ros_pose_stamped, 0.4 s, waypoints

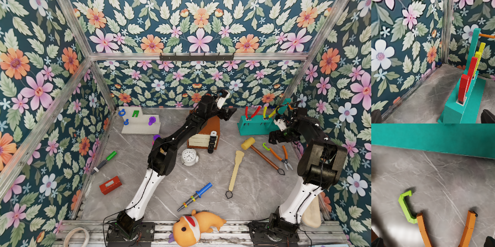R 423 -438 90, 30 2 -95, 15 -99 2, 92. L 559 -161 228, 55 -82 -13, -83 -56 -1, 93. Camera -119 66 889, 64 1 -77, 0 -100 -1
right_pose: {position: {x: 0.4228, y: -0.4384, z: 0.0896}, orientation: {x: 0.985, y: 0.077, z: 0.155, w: 0.000}}
right_gripper: {position: 0.0923}
left_pose: {position: {x: 0.5594, y: -0.1607, z: 0.2281}, orientation: {x: 0.661, y: -0.356, z: 0.584, w: 0.309}}
left_gripper: {position: 0.0930}

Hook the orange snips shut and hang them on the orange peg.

right_pose: {position: {x: 0.3964, y: -0.4537, z: 0.0834}, orientation: {x: 0.995, y: 0.087, z: 0.053, w: -0.002}}
right_gripper: {position: 0.0930}
left_pose: {position: {x: 0.5594, y: -0.1606, z: 0.2282}, orientation: {x: 0.661, y: -0.356, z: 0.584, w: 0.309}}
